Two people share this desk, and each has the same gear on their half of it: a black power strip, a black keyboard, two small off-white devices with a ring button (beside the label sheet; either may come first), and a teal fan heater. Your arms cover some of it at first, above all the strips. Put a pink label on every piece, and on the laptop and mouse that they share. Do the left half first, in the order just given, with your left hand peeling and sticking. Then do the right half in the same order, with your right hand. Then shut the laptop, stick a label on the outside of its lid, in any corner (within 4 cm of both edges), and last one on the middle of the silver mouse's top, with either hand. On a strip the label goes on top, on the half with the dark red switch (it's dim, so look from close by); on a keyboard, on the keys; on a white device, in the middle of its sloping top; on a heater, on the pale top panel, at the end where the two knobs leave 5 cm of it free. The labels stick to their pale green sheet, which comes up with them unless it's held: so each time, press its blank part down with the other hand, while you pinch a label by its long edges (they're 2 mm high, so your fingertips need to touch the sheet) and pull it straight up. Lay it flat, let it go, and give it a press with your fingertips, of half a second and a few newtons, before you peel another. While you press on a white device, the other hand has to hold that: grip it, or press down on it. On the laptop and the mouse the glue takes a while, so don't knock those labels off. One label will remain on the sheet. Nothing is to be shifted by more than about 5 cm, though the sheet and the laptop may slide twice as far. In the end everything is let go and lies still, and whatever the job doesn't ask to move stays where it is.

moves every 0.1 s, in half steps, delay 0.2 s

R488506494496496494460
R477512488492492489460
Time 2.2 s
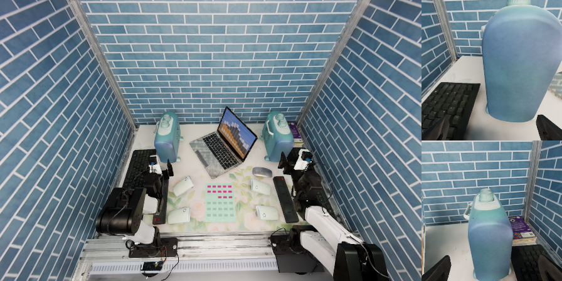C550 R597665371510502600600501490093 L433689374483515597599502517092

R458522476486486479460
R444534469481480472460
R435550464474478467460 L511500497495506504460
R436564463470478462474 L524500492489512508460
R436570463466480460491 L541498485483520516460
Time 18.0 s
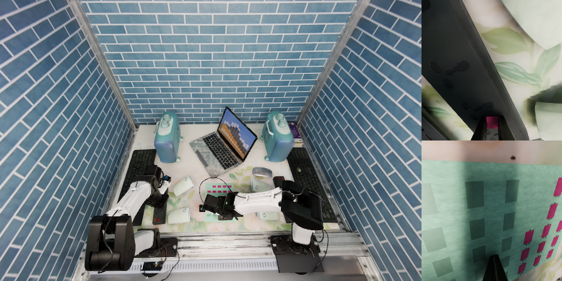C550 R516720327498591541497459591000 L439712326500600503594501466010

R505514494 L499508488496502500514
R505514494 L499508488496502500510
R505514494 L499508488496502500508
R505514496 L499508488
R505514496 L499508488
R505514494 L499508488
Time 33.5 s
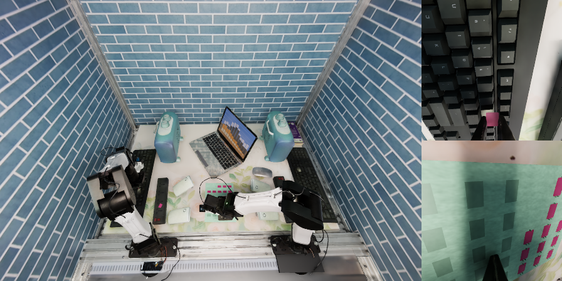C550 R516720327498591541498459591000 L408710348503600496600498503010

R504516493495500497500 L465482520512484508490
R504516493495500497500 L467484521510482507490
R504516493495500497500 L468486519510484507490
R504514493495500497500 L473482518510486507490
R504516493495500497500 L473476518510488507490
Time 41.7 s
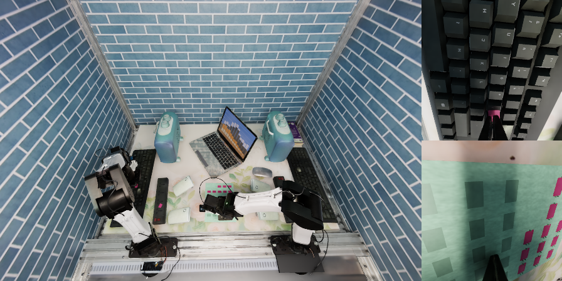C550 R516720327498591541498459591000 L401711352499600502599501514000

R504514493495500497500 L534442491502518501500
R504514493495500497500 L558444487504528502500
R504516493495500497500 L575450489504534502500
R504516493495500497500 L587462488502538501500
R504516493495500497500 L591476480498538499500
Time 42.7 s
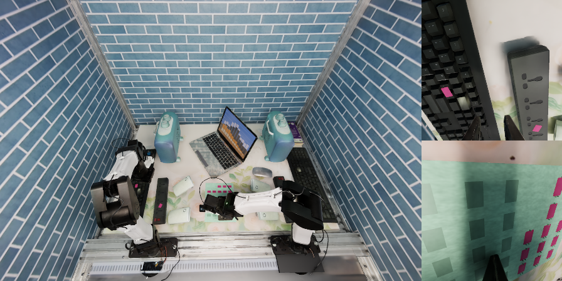C550 R516720327498591541498459591000 L423699350499600502599502484023

R504516493495500497500 L584488476498534499500
R504516493495500497500 L585490474498534499500
R504516493495500497500 L583490475498532499500
R504516493495500497500 L582490477500532500500
R504516493495500497500 L583488479500530500500
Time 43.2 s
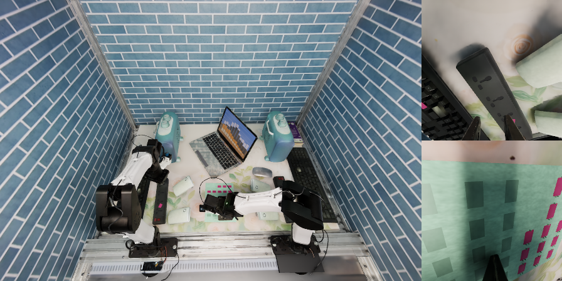C550 R516720327498591541498459591000 L440697349499600503592502460024

R504516493495500497500 L582486484502528501500
R504516493495500497500 L582484490503528499500
R504516493495500497500 L581484499503528499500
R504516493495500497500 L581486504503528499500
R504516493495500497500 L583494504500528500500
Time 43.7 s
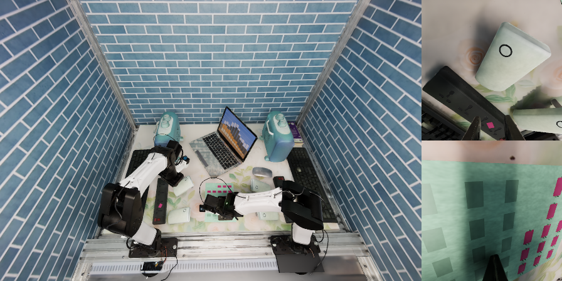C550 R516720327498591541498459591000 L457695346500600502580501440024

R504516493495500497500 L582496502498530499500
R504516493495500497500 L580496505500530500500
R504516493495500497500 L580496505500530500500
R504516493495500497500 L581496508500532500500
R504516493495500497500 L581496508499534502500
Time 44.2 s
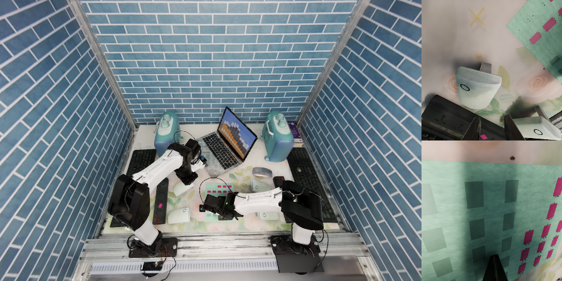C550 R516720327498591541498459591000 L476694348501600503565501424024

R504516493495500497500 L581496508499534502500
R504516493495500497500 L580498505499536502500
R504516493495500497500 L580500503497536501500
R504516493495500497500 L580500503497538501500
R504516493495500497500 L577510504497538501500
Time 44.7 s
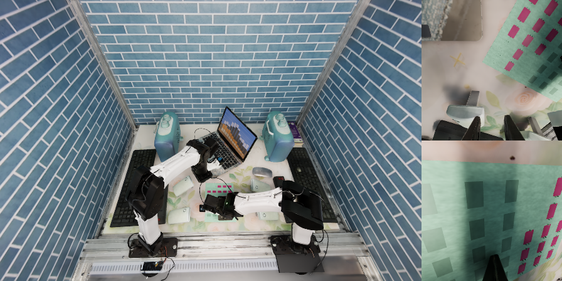C550 R516720327498591541498459591000 L493693352501600503548502412024

R505516491495500497500 L578520502497538501500
R504516493495500497500 L565540500499538502500
R504516493495500497500 L559554499499538502500
R504514493495500497500 L545566500499538502500
R504516493495500497500 L538572504501540498500
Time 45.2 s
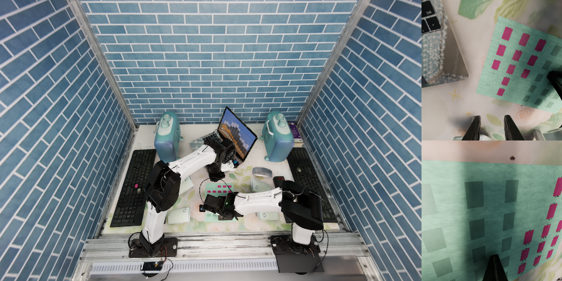C550 R516720327498591541498459591000 L507698353500600501528501404024

R504516493495500497500 L529550506502530496500
R504516493495500497500 L518550500502528496500
R504514493495500497500 L511552497501526498500
R504516493495500497500 L508548493500524500500
R504516493495500497500 L506548492498522499500
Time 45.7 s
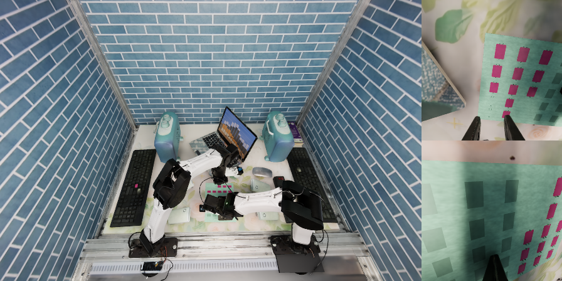C550 R516720327498591541498459591000 L511707355500600501513501401024

R504516493495500497500 L508544493501520498500
R504516493495500497500 L505534489500516500500
R505516491495500497500 L505534489498512499500
R505516491495500497500 L507534490498510499500
R504516493495500497500 L504534488497508501500
